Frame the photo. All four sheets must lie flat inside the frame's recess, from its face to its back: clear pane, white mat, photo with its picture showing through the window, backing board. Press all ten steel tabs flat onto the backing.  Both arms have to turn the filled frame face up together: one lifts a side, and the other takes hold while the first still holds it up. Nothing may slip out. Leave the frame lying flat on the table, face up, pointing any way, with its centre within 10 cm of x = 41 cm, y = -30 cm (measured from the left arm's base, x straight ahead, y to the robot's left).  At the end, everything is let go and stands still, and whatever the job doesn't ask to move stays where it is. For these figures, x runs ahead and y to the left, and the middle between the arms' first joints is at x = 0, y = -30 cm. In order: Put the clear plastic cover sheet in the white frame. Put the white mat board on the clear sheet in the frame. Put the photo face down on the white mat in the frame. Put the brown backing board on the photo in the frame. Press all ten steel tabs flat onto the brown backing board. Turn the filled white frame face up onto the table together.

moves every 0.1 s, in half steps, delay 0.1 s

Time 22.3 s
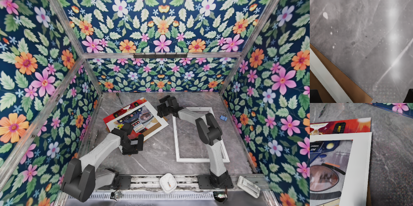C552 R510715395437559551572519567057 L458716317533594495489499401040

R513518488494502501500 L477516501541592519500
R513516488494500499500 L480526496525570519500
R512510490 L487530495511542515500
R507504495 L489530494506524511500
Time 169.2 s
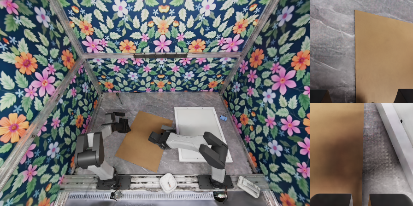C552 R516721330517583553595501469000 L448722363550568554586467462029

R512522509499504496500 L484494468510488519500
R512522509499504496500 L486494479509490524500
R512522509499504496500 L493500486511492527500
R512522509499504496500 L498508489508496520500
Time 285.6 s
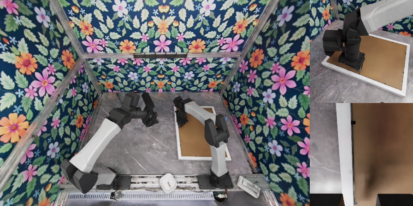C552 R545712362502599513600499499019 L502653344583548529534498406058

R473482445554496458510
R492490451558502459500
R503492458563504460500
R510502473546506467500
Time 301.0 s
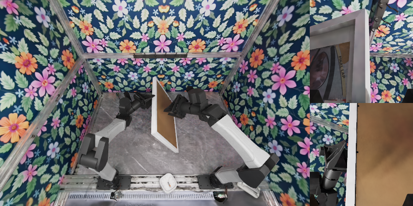C552 R519642348436551557563577502040 L496651382571493570490401500039

R655566569523526450508 L456468458502518480494
R658580564518526444500 L460474457501516484494
R662584556516528442507 L470482459500516488491
R668584547513528439505 L476488460502516492495
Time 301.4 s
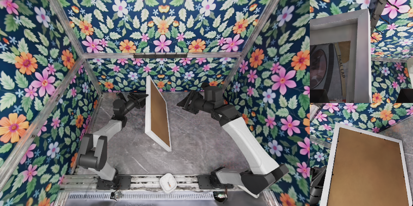C552 R539641356448549571573569506050 L487650383569488572482402501032

R672580536511528437507 L488484459504518493468
R676574530509528437505 L498480459505520495470
R676576516505528436508 L505480458503520495472
R676576508501530437505 L509482459503520496472
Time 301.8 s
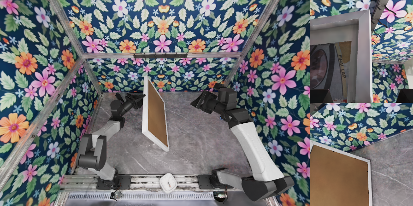C552 R561644359467549581585552503059 L484650383568487572481402501028

R677576496495530436507 L509482459503520496472
R676574488493530435505 L509482459503520495490
R677572475487530434508 L508484463503518496490
R675572465483530435505 L509484467502516498490
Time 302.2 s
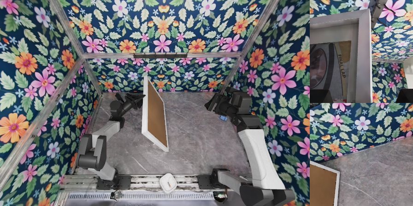C552 R583646358489548587595531494068 L483650382569486571479402501027

R646568465481526443505 L510488473502514498490
R617568467477522452500 L508492481502508498490
R580564478478516467500 L504498493
R560560486479514475500
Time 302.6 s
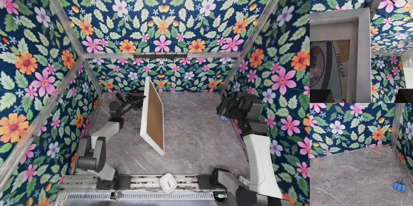C552 R599648353507547588598512486073 L485648378573484566478402501026

R547558489479512481500
R543556491480514486500
R541556490480514488500
R540556492480514488500
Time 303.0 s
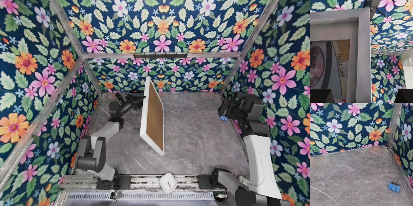C552 R601649353509548587599508486073 L485648378574484566478402501025

R536546493482512488500
R526534495488510491500
R517524497491508496500
R509514498494504499500
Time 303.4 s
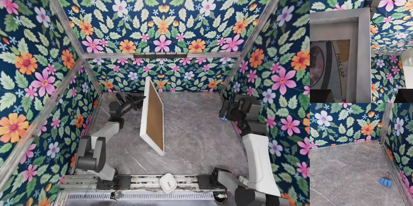C552 R605654352515552584598502481073 L485648378574484566478402501025

R502506498
R500500500
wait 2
R496498501
R496498501
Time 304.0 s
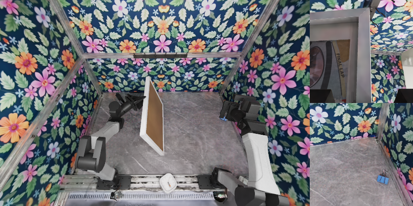C552 R606655352517554582598501480073 L485648378574484566478402501025

R496498501
R496498501
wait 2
L502490500498500508490
L502480500499500514490
L509462504503504525490
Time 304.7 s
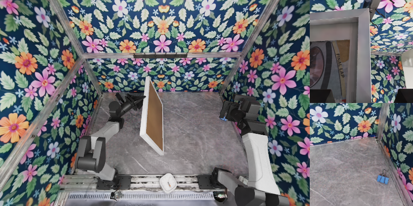C552 R606655352517554582598501480073 L484647378573485567480402501025

L517450506506510532490
L528454514509514537490
L535460518514516540490
L544476525518518541490
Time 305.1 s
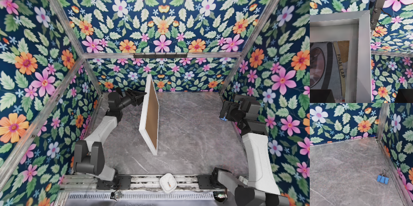C552 R606655352517554582598501480073 L486643381575501566496400506025

L550490533520520541490
L547508528522520541490
L542520523522520541490
L556532507520518541490
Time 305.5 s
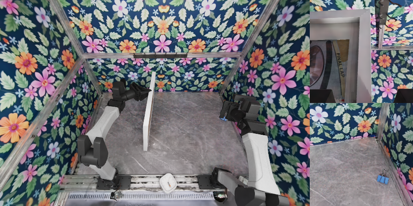C552 R606655352517554582598501480073 L492643387578515561518402502025

L570540498518514541490
L590544488516510542490
L599554486515510544490
L601566486517510548490
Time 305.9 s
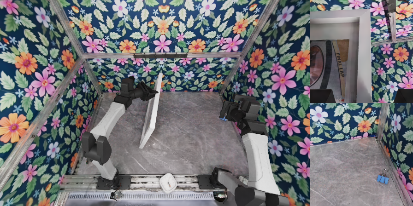C552 R606655352517554582598501480073 L504647385576527559536407496025

L599576488514508550490
L592588489514506550490
L586596491514506552490
L577606494511504553490
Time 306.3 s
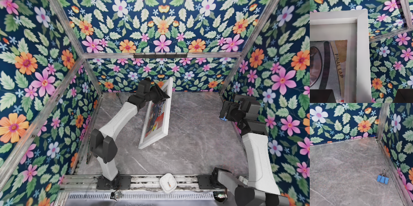C552 R606655352517554582598501480073 L521653381571539559555417489024

L570614496511504553490
L563622501511502555490
L554628503509502555490
L548634504509500555490
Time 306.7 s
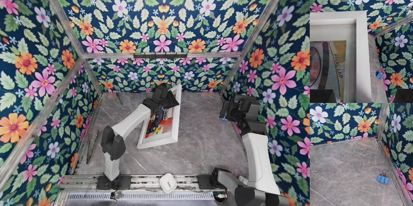C552 R606655352517554582598501480073 L536666377563550559571431483023

L540632506509500555490
L535632507509500555490
L534628505509500553490
L528626502508502551490
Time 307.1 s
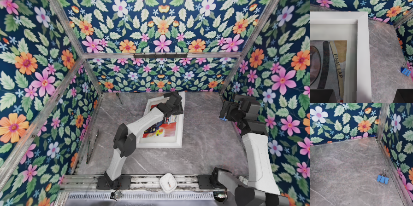C552 R606655352517554582598501480073 L545684376548561563586453480023

L524626501508502549490
L518628500508502549490
L514628501508502549490
L506606501506504540490
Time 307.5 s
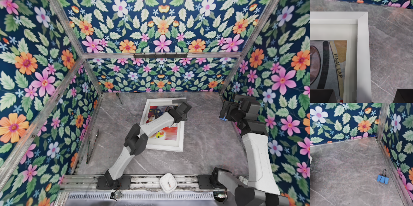C552 R606655352517554582598501480073 L550702376532568566595475480023

L502582502504504531490
L500562500503504525490
L502554502501504523490
L500550502502504521490
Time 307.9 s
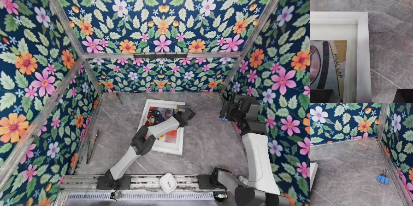C552 R606655352517554582598501480073 L550715375522570568597490479023

L498546502502504521490
L498534498499506516490
L503522496498508512490
L503514495498508508490
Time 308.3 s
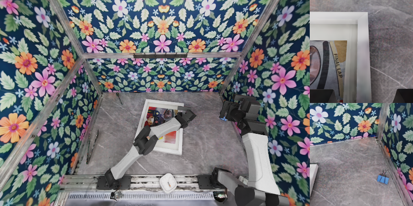C552 R606655352517554582598501480073 L550719376517570570598496480023

L503512495498508508490
L501514494498508508490
L501514494498508508490
L501512494498506508490
L503510495499506506490
L503506496499506504490
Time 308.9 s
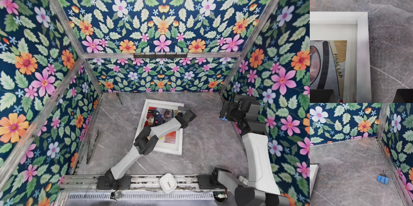C552 R606655352517554582598501480073 L550721376516570569598498480023

L503502496500506502490
L503500496
L503500496
hold
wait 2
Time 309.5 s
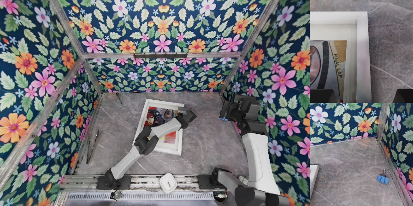C552 R606655352517554582598501480073 L550721376516571569598499478023

hold
hold
hold
hold
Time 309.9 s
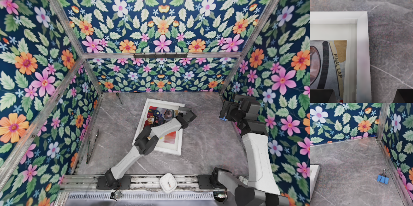C552 R606655352517554582598501480073 L550721376517571569597499477023

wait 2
L498502500498498500523
L498502500498498500523
L498500500498498500522
hold
